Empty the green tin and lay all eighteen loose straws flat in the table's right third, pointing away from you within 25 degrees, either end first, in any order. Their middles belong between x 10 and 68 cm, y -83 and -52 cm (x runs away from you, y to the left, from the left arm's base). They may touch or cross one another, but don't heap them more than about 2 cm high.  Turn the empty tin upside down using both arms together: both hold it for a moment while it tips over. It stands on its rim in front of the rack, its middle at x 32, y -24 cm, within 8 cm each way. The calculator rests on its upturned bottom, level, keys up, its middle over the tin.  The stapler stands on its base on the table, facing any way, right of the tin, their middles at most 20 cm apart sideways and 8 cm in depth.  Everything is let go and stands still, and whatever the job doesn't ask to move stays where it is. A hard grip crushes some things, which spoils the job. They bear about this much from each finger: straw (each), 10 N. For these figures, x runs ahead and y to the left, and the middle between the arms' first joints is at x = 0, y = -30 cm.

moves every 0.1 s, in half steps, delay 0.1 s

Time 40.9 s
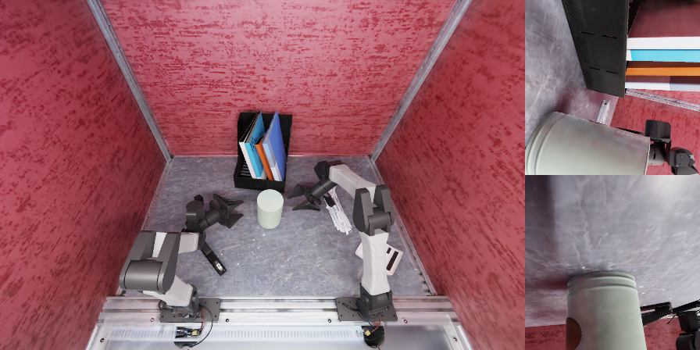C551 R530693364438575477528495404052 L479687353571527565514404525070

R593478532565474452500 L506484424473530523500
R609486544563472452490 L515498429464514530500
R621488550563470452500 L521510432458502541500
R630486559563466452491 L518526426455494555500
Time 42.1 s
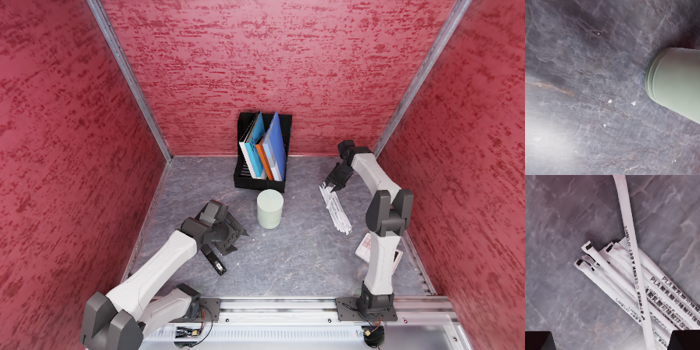C551 R575699384497598521579515440025 L480689317529589534567455559064

R539510541514486486500 L407498436494470562500
R526498534513492492500 L422494460500476544500
R519496529511498495500 L443490477502484531500
R515496524508500497500 L459486487505488521500
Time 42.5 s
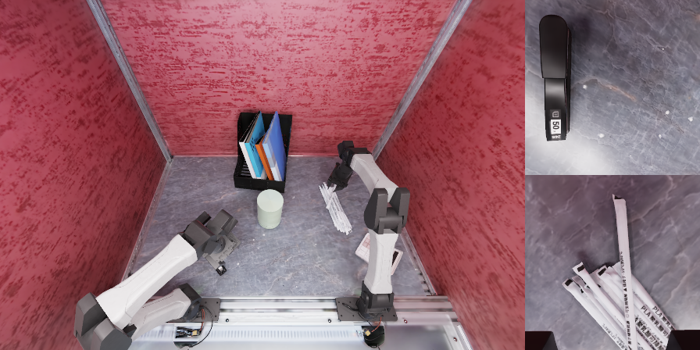C551 R580702387503597523585510448025 L470691307499595531570479568064

R513496522508502499500 L471484492506492515500
R511498522508502501500 L482482496507494511500
R511498522506502501500 L486482498505494507500
R510498517 L490482499506496503500
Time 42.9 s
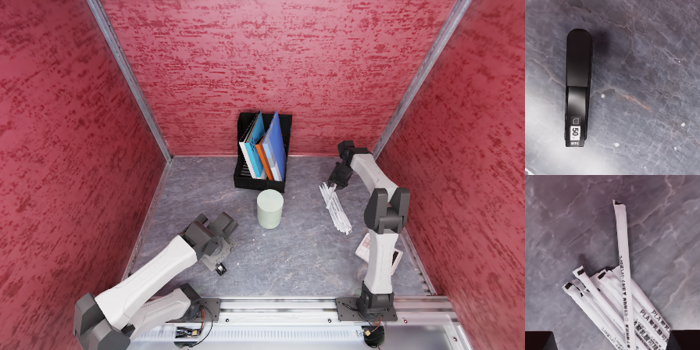C551 R580701389504597525585510448025 L467691306493595531570483570064

R506500513 L492484499506498503500
R502502502 L494484499506498503500
L494484499506498501500
L496486499
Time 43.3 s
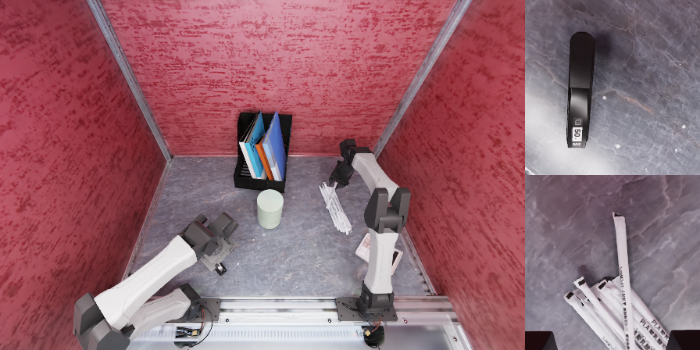C551 R582701390504596526584511447025 L467690306492595531570483570064

L496492499
hold
hold
hold
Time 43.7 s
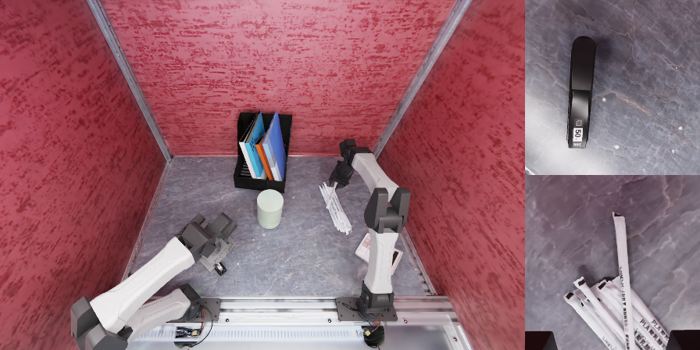C551 R582701390504596526584511447025 L466689306491594533569482570064

hold
R528484520511500495500
R557468540522500489500
R568478565530514472500
R572488584534528456500
